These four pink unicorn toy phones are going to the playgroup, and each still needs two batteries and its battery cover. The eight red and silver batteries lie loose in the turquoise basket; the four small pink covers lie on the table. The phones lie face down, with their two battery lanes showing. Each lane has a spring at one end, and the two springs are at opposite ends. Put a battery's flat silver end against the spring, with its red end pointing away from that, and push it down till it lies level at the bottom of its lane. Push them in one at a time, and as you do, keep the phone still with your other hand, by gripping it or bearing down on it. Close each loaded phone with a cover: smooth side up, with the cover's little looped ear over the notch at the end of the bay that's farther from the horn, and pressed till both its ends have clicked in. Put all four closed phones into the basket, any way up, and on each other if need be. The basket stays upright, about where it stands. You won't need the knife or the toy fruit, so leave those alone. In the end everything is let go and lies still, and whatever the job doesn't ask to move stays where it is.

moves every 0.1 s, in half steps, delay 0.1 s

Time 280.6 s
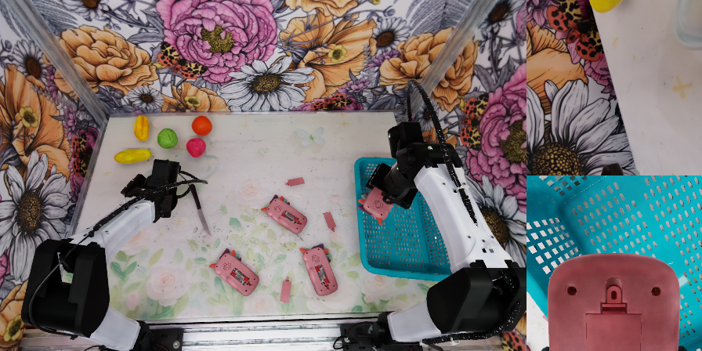C562 R584672328513598515580499440067 L403685338423550540543587474000

R584494521500548496490
R581502518499550494490
R569520515499552494490
R558534513499554494490
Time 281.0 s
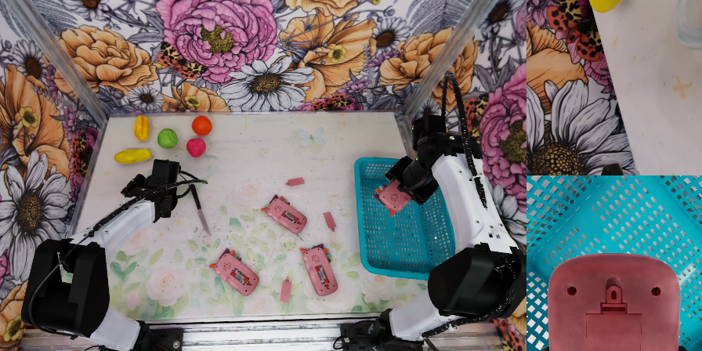C562 R597672331517598511562498421067 L403685338423550540543587474000

R540552509502554494490
R530566512504556493490
R519582507504554493490
R516592505503554492490
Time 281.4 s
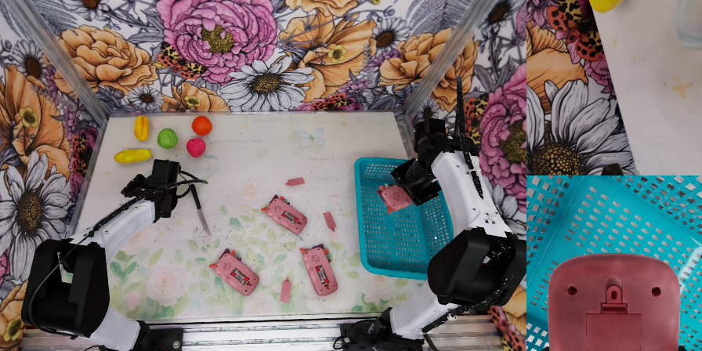C562 R602680332520598505540497408067 L403685338423550540543587474000

R513594506504552490490
R513584509505548492490
R511564509505538492490
R506552509505532492490
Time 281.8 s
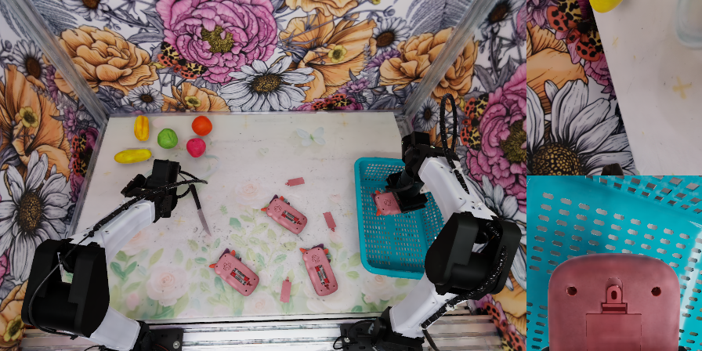C562 R603694331523597499516495401067 L403685338423550540543587474000

R506544506504528490490
R504542500501524491490
R504536498500518493490
R505532496497514493490
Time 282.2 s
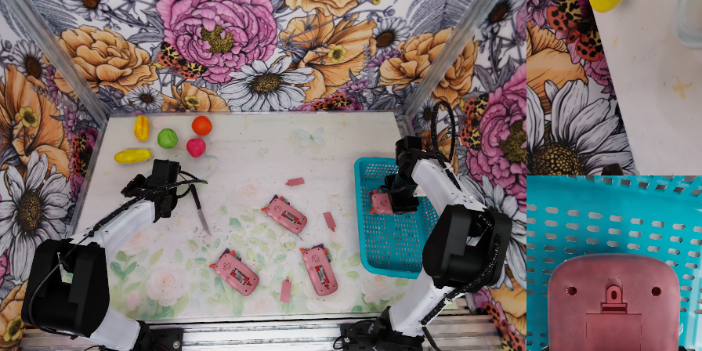C562 R603700333524597499501498400067 L403685338423550540543587474000

R505528496497512493490
R504528493496512495490
R503530492496510495490
R504524490494508494490
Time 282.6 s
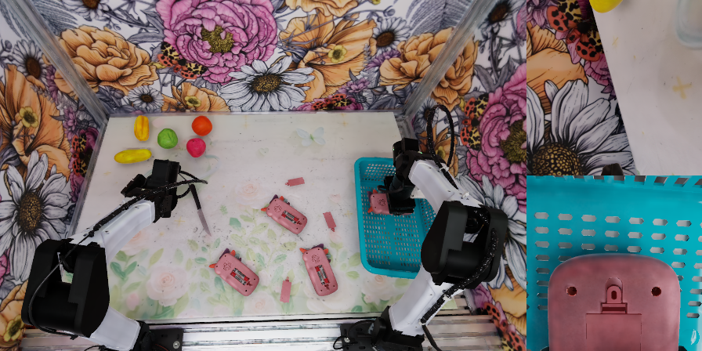C562 R604703333525597498495500400067 L403685338423550540543587474000

R504522490494506494490
R504522490494506494490
R502518489493504496490
R503516488493502496490
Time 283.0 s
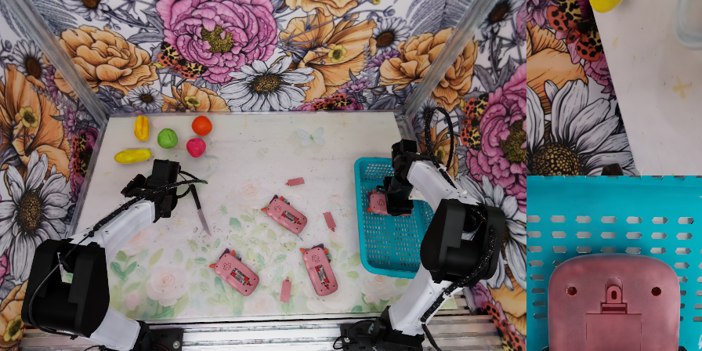C562 R604705334525597498492500400067 L403685338423550540543587474000

R503514488493500496490
R502512489493500496490
R502510489493500496490
R501510487493498496490
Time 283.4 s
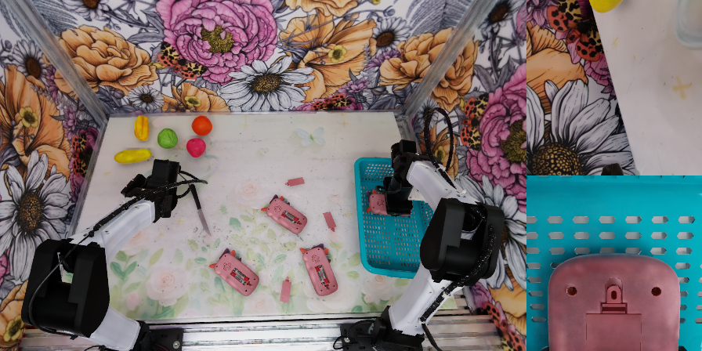C562 R604705334525597498491500400067 L403685338423550540543587474000

R500510488493498496490
R501506491495498497490
R502502497
hold
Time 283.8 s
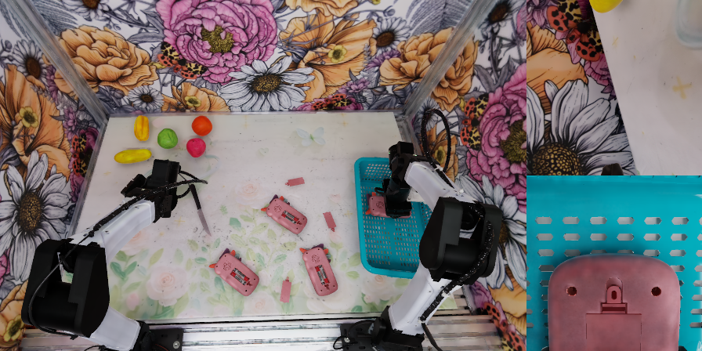C562 R604707333527596496491498400067 L403685338423550540543587474000

hold
hold
hold
R500496500500500500514
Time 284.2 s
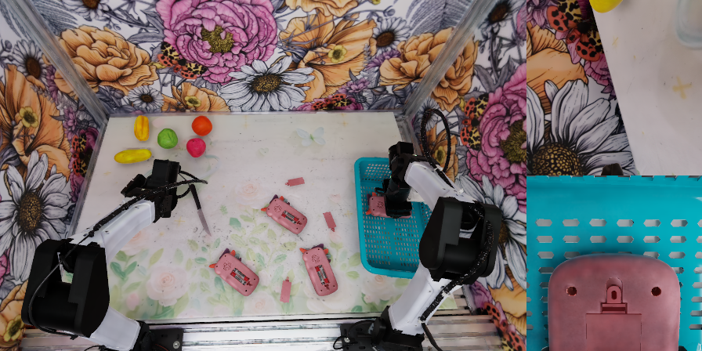C562 R604707332527596496491498400067 L403685338423550540543587474000

R499492502502500501514
R499492502502500501513
R499492502
R500478504
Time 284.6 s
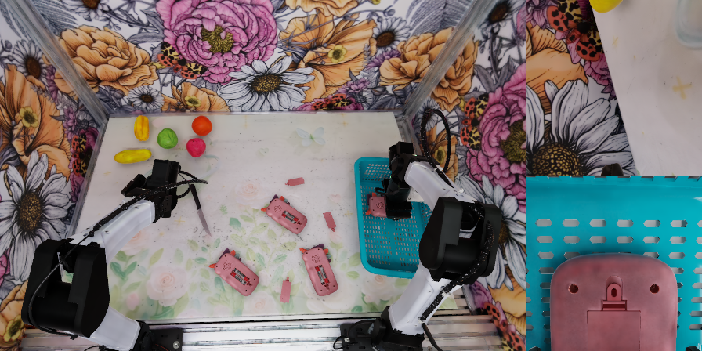C562 R604707332527596496491498400080 L403685338423550540543587474000

R500462504
R500436504499486502500
R501414510499472502500
R501406510499458502500
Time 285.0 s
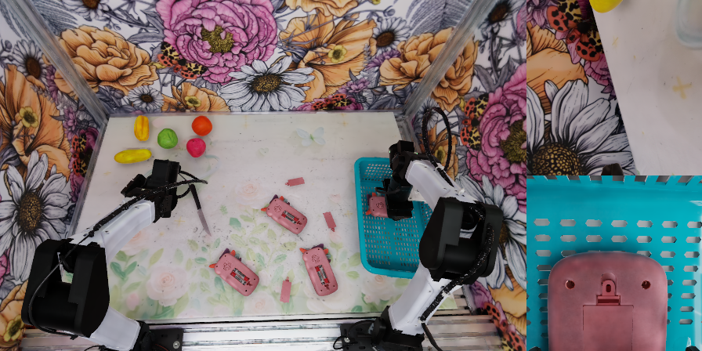C562 R604704332527596494494495400080 L403685338423550540543587474000

R500404507498450503500
R498408503495446504500
R498412503494442506500
R496414502494442506500
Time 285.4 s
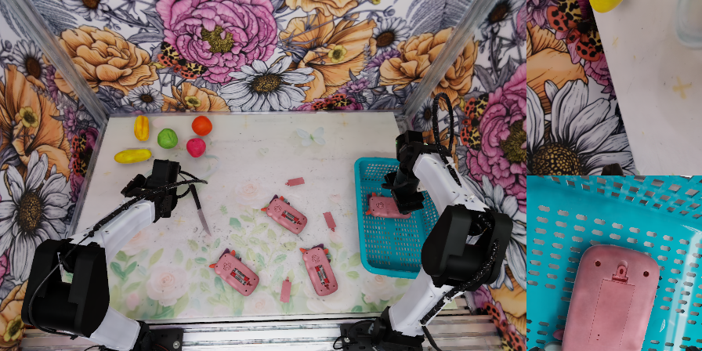C562 R604693333528596496517491402080 L403685338423550540543587474000

R494414501494440506500
R494412501495440508500
R494412501496440510500
R491416499496442510500
